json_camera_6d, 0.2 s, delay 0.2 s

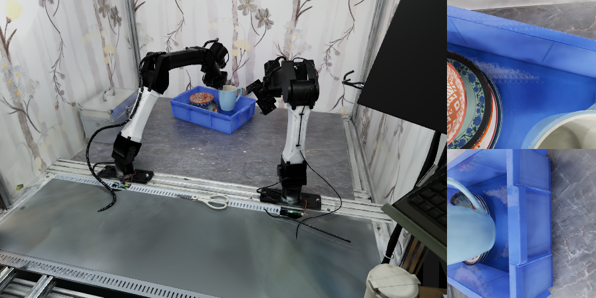R 138 -202 1407, -32 20 93, 58 82 3, 94. L -16 -288 1526, 25 37 90, 94 12 -31, 9. Camera 732, 0 -85 -52
{"right": {"position": [0.138, -0.202, 1.407], "rotation": [0.752, -0.542, 0.376, 0.575, 0.818, 0.028], "gripper": 0.094}, "left": {"position": [-0.016, -0.288, 1.526], "rotation": [0.225, -0.922, 0.315, 0.942, 0.123, -0.313], "gripper": 0.009}}

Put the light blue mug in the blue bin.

{"right": {"position": [0.138, -0.203, 1.407], "rotation": [0.752, -0.542, 0.375, 0.575, 0.818, 0.030], "gripper": 0.094}, "left": {"position": [-0.009, -0.245, 1.570], "rotation": [0.149, -0.943, 0.297, 0.977, 0.093, -0.195], "gripper": 0.000}}
